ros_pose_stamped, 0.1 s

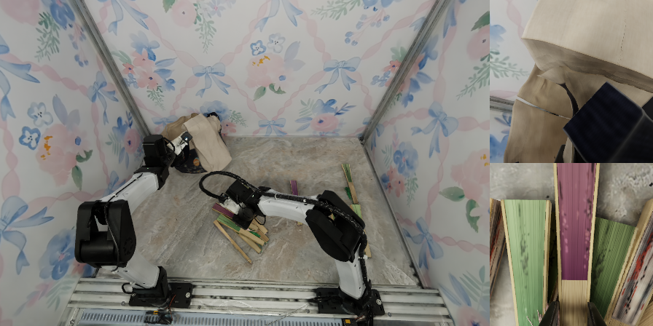R 265 54 34, 15 29 -94, 88 -47 0, 22. L 500 328 215, 92 6 -39, -27 -62 -74, 6. Camera -94 2 850, 62 4 -78, 3 -100 -3
right_pose: {position: {x: 0.2652, y: 0.0537, z: 0.0341}, orientation: {x: -0.847, y: -0.505, z: -0.142, w: 0.086}}
right_gripper: {position: 0.0221}
left_pose: {position: {x: 0.5001, y: 0.3281, z: 0.2145}, orientation: {x: -0.757, y: 0.346, z: -0.487, w: 0.264}}
left_gripper: {position: 0.0064}

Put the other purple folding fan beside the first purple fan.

right_pose: {position: {x: 0.2596, y: 0.0452, z: 0.0403}, orientation: {x: -0.850, y: -0.506, z: -0.123, w: 0.078}}
right_gripper: {position: 0.0075}
left_pose: {position: {x: 0.5003, y: 0.3278, z: 0.2144}, orientation: {x: -0.757, y: 0.346, z: -0.487, w: 0.263}}
left_gripper: {position: 0.0000}
